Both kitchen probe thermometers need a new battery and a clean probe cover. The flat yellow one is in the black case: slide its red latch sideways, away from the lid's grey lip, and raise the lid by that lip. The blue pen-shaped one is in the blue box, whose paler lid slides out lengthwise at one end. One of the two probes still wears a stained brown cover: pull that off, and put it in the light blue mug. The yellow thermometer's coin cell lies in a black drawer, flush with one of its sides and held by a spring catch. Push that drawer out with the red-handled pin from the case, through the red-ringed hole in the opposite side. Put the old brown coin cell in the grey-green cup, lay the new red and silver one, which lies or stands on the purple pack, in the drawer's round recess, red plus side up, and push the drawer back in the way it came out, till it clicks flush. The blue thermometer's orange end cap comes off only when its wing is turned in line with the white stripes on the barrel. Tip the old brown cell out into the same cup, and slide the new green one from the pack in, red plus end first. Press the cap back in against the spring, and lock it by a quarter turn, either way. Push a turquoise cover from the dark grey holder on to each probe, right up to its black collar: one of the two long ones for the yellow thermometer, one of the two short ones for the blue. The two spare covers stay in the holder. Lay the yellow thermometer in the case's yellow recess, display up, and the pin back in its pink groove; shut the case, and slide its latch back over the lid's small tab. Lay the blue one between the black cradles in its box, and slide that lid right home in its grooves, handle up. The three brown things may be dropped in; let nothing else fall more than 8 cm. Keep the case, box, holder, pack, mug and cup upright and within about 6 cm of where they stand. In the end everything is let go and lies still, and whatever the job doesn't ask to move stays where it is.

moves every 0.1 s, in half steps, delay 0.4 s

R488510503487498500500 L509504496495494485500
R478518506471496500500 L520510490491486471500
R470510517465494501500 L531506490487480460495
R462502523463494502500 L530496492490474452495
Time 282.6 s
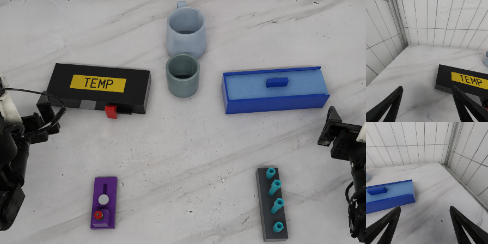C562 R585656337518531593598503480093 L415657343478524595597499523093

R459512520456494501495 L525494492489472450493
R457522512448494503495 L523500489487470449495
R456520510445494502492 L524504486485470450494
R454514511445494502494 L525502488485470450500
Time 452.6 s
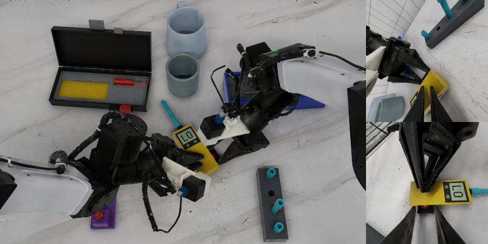C562 R514671326442574468455503589041 L504667324585545528486570430010

R504506498 L491518495495498507500
R505506496496498497500 L491518495495498507500
R519480502 L492496497499498503500
R533454509496498495500 L494472501503498501500
R549442528500504491500 L494458501499492503500
R561440544504510485500 L494446501496490506500
R563452539505512482500 L499438503497490504500
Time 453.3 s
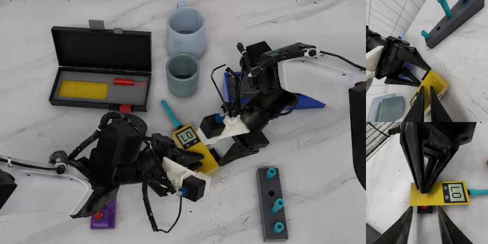C562 R514671326441574468455503589046 L504667324585545529486570430010

R565460542505514478495 L509440505497488504500
R567466548505516473495 L519440511496484502500
R571466559506520471495 L523440516496480502500
R559478545504516476500 L522438518501484497500
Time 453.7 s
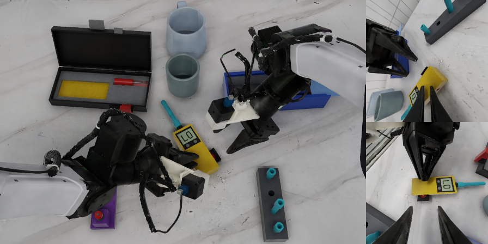C562 R518664330441575469457504590046 L501667324581550531486568428010

R560492542501518475500 L521436521499482498512
R565504544500518473500 L523434520498480501512
R564504551502518472500 L527430520497480499506
R569514560502522472500 L528432517496476502508
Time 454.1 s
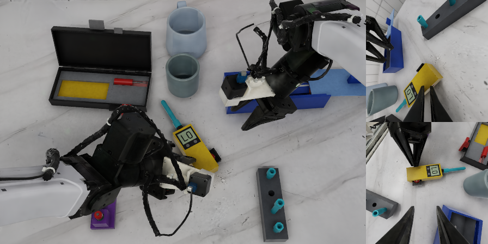C562 R527656340446582480466501594040 L499668322571562533486559420010

R576530561499524470500 L525438515491472504508
R562534546497520475500 L523442516494478501505
R564538549499520474495 L522448514491476504509
R564538549499520474495 L517460512488474508508
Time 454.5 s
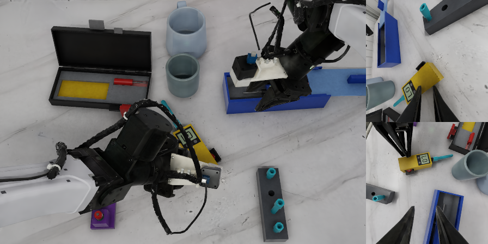C562 R533652346451586488473499596040 L499668323563569536489553416021

R556536548500518478500 L522462509491478504500
R557538544499516479500 L521464508491478504509
R552538539499516480500 L519466507490480503509
R549534541499514480500 L522464509490480503505
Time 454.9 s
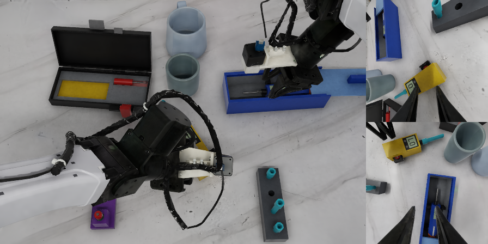C562 R542653355460591495484498599036 L499665323550578539498546411034

R542532533500512482500 L524462508493484499500
R534528524498508487500 L526462508490480503508
R524526513497504490500 L526464508486474507508
R519524513498502492500 L528464507481468511512
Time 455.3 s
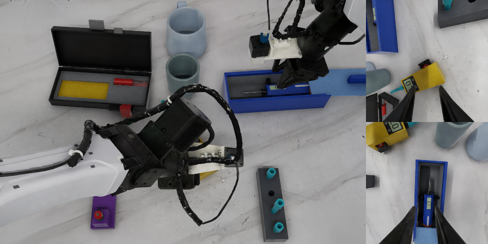C562 R548655361465594499491497600035 L498665322539584538503540408045

R518524509497502493500 L521466503478464515508
R518526509497502495500 L514470498476462518512
R518526509497502495500 L508474494474462519509
R516522506497502495500 L506476490475462521513
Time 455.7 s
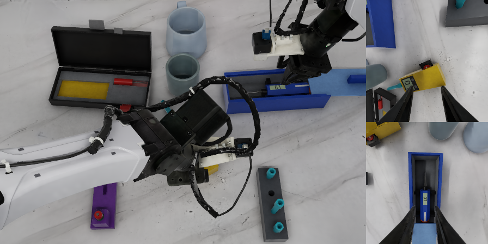C562 R551655363469595502494497600035 L500665323526590534512532406054

R512514506 L505476487473462522509
R504502505 L508474489479468517511
R500498504 L509474491483476510507
R498496505 L507474492487480506500
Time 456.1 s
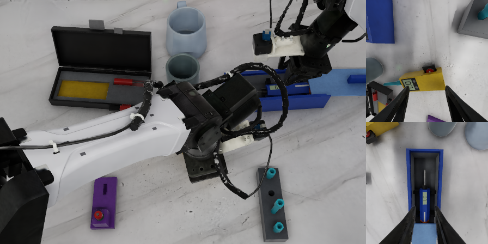C562 R552658364471596501495498600035 L502664323508596526526523406070

R497498504 L513472494492486502500
L513474496498444492500
L513474496506402484500
L513474496512368479500
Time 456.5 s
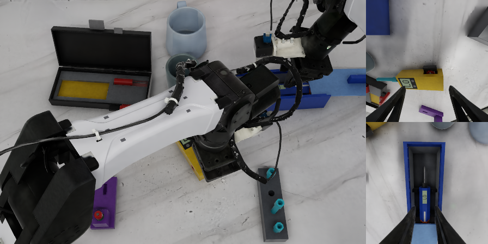C562 R553659364472596500495499600035 L502664323494598517538518409082

L517474498517350474500
L521474501520342473500
L523474502520336473500
L523476502520334473500
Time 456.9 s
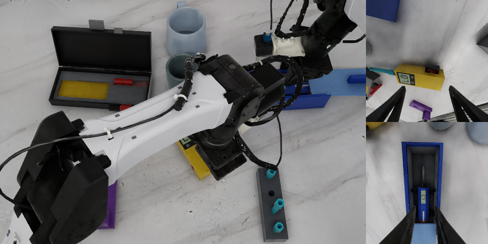C562 R553659365472596501495498600035 L502663321488598514556518419083

L523474502522332472500
L521476501515380475500
L521476501510426480500
L521476501506464484500
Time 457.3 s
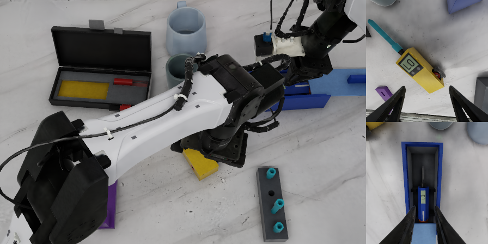C562 R553659365472596501495497600035 L503664316483598513598518489083

L521476501505482487500
L521476501503490488500
L521476501503496488500
L519476502503500488500
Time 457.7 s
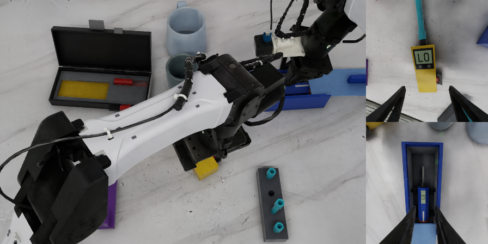C562 R553659365472596501495498600035 L507664314481598511589512545083

L517478503502502490500
L512478503503502492500
L510480502504502494500
L502486499
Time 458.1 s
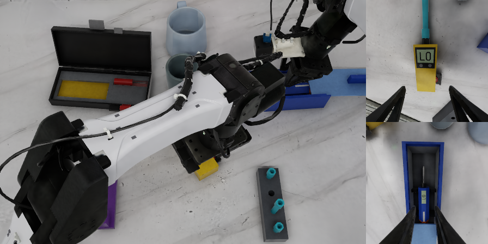C562 R553659365472596501495498600035 L508664314482598510585511551083

L500488500
L498490501
L497496499
hold
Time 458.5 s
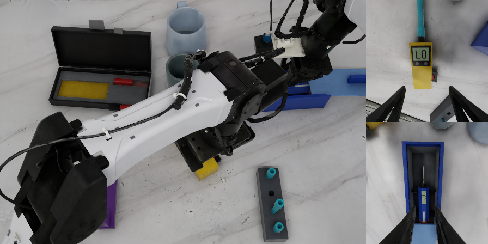C562 R553659365472596501495498600035 L510663314485598510586507551083

L496504500
L495506498
L496504500
L497504499
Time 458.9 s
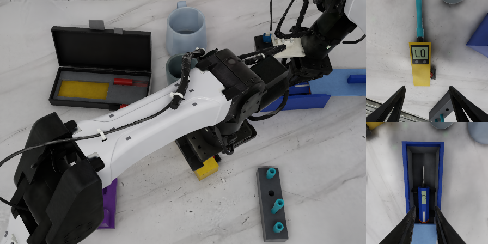C562 R553659365472596501495498600035 L510661314487599512586505551083

hold
hold
R504506498498500501495 L499516503
R506516499499500503495 L499530503504500500500
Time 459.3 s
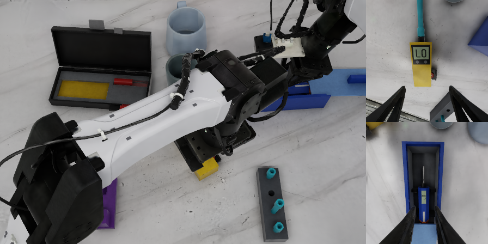C562 R553659365472596501495498600035 L510662314487598511586506551083

R505524497 L498540501
R508528498 L499538503
R506526504 L506530508507500497500
R503522507 L507526510507500497500
R500510509504500500500 L507526510505500497500
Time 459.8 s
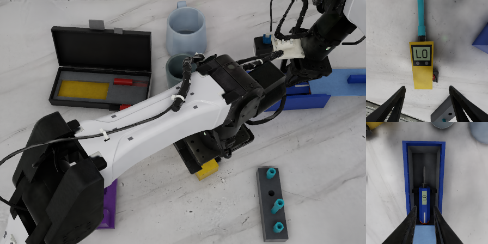C562 R553661364472596500496499600031 L509665313486598510586507551083

R501500511 L504526509
R501502511 L503520507
R500510509 L501514506
R500518509 L497508504504500503495
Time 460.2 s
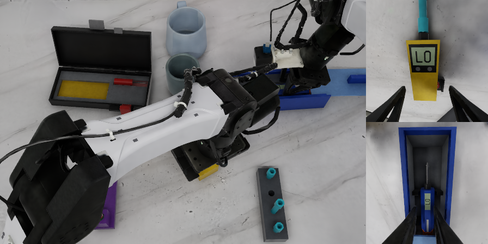C562 R554666363472596498496501600031 L508670313486598510586507551083

R500526504 L495506503504500503495
R502528504 L491504500504500503490
R502530504 L491502500503500501490
R501524502 L495498503503500501490
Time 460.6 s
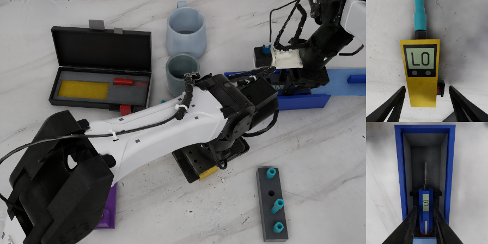C562 R554667363472596499496500600031 L509673313487598511586505551082

R501516502 L497494504504500500490
R501512502 L495496503503500501490
R501510502 L494498501503500501490
R501508502 L495498503503500501490
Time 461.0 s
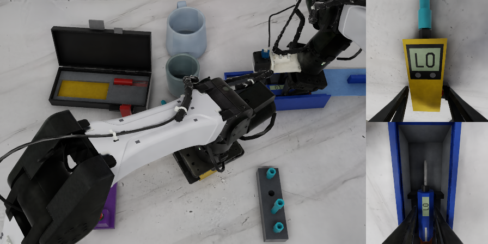C562 R554670363471596500496499600031 L507675312486598511586507551070

R501508502500498500495 L496498502503500501490
R501508502500498500495 L496498502502500504490
R502508499498500501490 L497498504503500501490
R502508499498500501495 L497498504503500501490
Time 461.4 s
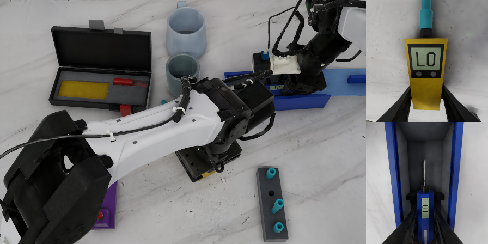C562 R554671363471596500496499600031 L507674312487598512586506551054

R502508499498500501495 L497500504503500501495
R502508499498500501495 L497500504501500502495
R500508500498500501505 L497500504501500502495
R500508500 L497498504501500502505
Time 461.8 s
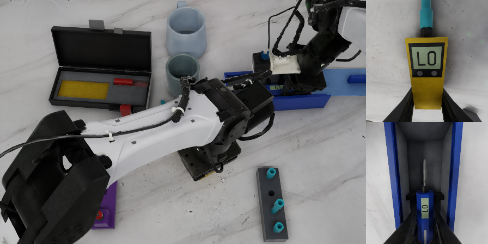C562 R554671364471596500496499600028 L507674312487598512586506551045

R502508499 L497494504
R500508500 L497490504
R500504500 L499490503
R500500500 L499490503
L499490503
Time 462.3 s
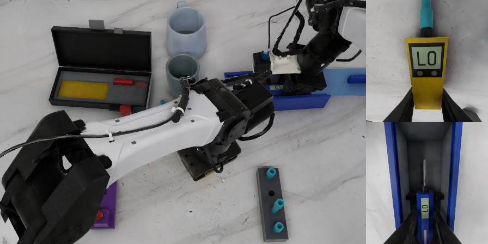C562 R554671364471596500496499600028 L507674312487598512586506551044

L502490504
L502490504
L504490503
L502496504
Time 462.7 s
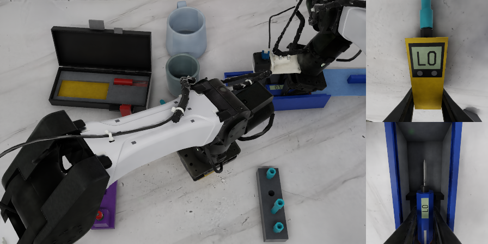C562 R554671364471596500496499600028 L507674312486598512586506551044

hold
hold
hold
R500496500 L498474496500502500500
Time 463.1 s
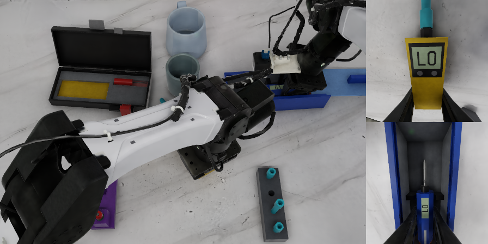C562 R554671364471596500496499600028 L507673312486598512586506551044

R499494498 L494446492500506500500
R500494500 L472430493500520500500
R500494500 L453420494502532499500
R500494500 L430426493502544499500
R500494500 L413444495501550502500
R500494500 L433474499499538503500
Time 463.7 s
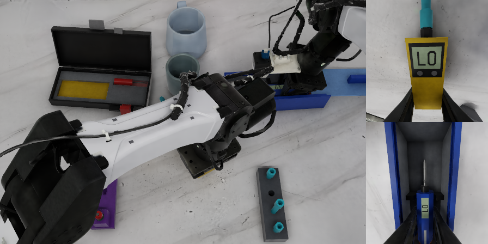C562 R554671364471596499496499600028 L506670312485598512587507549044

R500494500 L441484502499542503500
R500494500 L441484502498548501500
R500494500 L454490497498538501500
R500494500 L452480505500540496500
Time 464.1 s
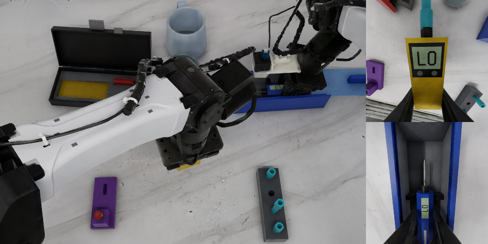C562 R554671364471596499496500600028 L495657311489598515595505532044

R500494500 L453480509500546496500
R502494499 L443486510498554496500
R502494499 L442486519497558495500
R502494499 L450492526499560494500
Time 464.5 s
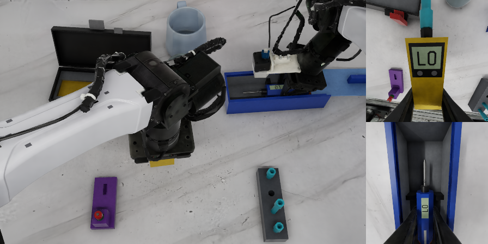C562 R554671364471596499496500600028 L484654312490598516599508513044

R500494500 L458498529498562492500
R500494500 L464504531498564492500
R500496500 L467506533498564492500
R501496502 L468504535500564491500
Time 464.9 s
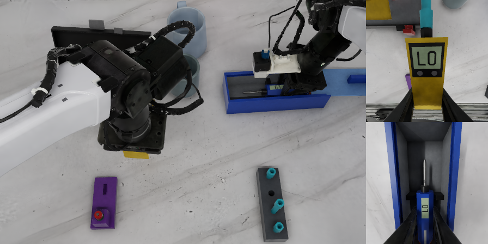C562 R554671364471596499496500600028 L473650314492598518599509494044

R501496502 L468504535501564488500
R500496500 L469502537501564488500
R498496501 L469502537501564488500
R498496501 L472500538501566488500
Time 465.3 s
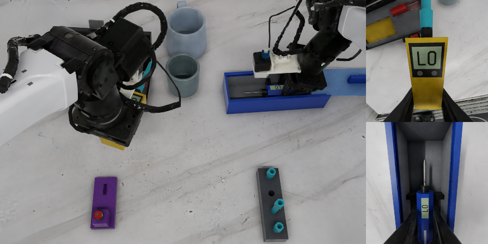C562 R554671364471596499496500600028 L463649320497599517594509467044

R500496500 L473498542501566488500
R500496500 L475500545501566488500
R500496500 L474510548498564487500
R498496501 L474524548495564489500
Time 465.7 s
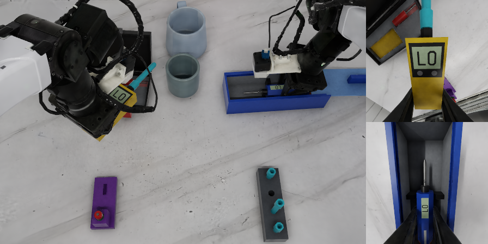C562 R554671364471596499496500600028 L453649327501599515582508443044

L476528551495564489500
L477532558495564489500
L479532563496564487500
L479538568496564487500
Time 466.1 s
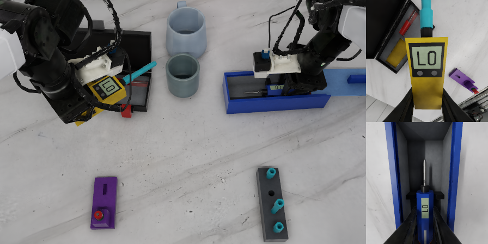C562 R554671364471596499496500600028 L443647337506599515560508420044

L480542569494564487500
L493538546494548487500
L495538545493546486500
L495538545493544486500
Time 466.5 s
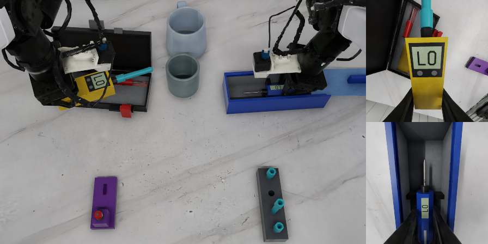C562 R554671364471596499496500600028 L435649348509599511535507407044

L498534543493538486500
L497544539493530486500
L501546526491526486500
L505544524493522486500
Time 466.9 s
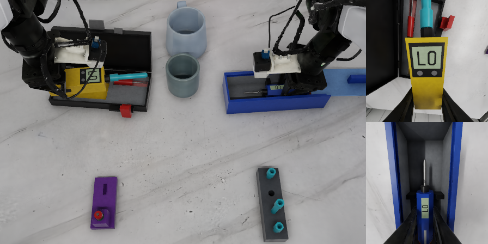C562 R554671364471596499496500600028 L431653359510599508511506401044

L507542519493518486500
L511542510493510486500
L515542504495506485500
L519544502495502485500
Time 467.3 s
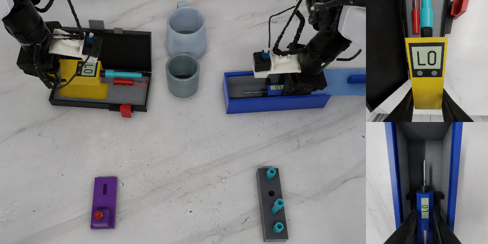C562 R554671364471596499496500600028 L428656368511599507497507400044

L518548500495500485500
L519548502495500485500
L517548503495500485500
L519542502495500485500
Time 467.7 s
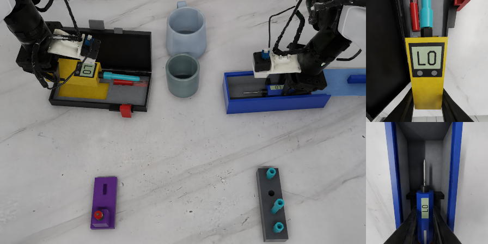C562 R554671364471596499496500600028 L427658370511599505491506401044

L517540498492498484500
L518538496492498484500
L518538496492498484500
L518538496492498484500
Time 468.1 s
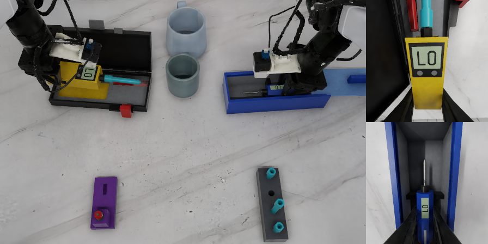C562 R554671364471596499496500600028 L427660370511599505490506401044

L518538496492498484500
L516534497493500486500
L514522498495500489500
L511508499498500492500
L509496500
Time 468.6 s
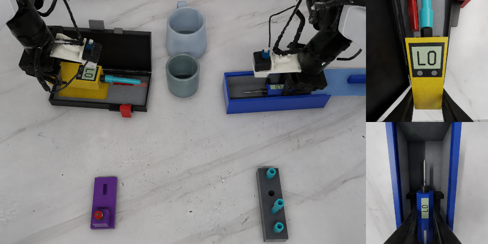C562 R554670364471596499496500600028 L427662371512599505491506401044

L504494500
L499494498
L499496498
L499496498
